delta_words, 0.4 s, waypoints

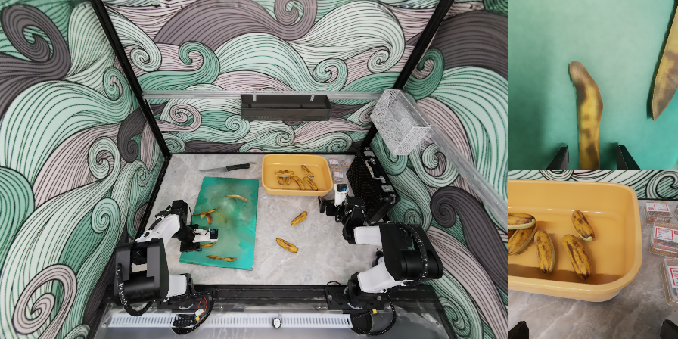R 348 804 518, -14 39 91, 99 3 13, 93. L -228 864 321, 25 97 1, 7 -1 -100, 33. Camera 892, 0 76 65, 100 0 0

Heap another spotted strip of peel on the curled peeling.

R right 0 L right 1 down 1 away 3 tipaway 0 open 1
